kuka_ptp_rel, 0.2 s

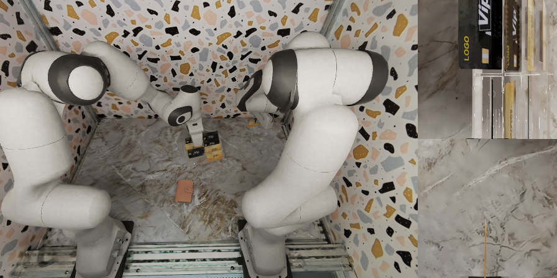R joints 10 9 -14 -139 3 150 -71, 504 -344 174, 5 -2 -100, 94 33 4, 1. L joints -6 25 -30 -127 18 146 70, 433 -24 123, -4 -2 -100, -96 -28 4, 1. Camera -208 -72 868, 65 -3 -76, -2 -100 2

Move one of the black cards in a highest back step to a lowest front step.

R: GRIP(0.0)
L: PTP_REL {A1 -0.11, A2 -1.93, A3 -0.05, A4 -0.62, A5 0.05, A6 -0.19, A7 -0.32}
L: GRIP(0.0)
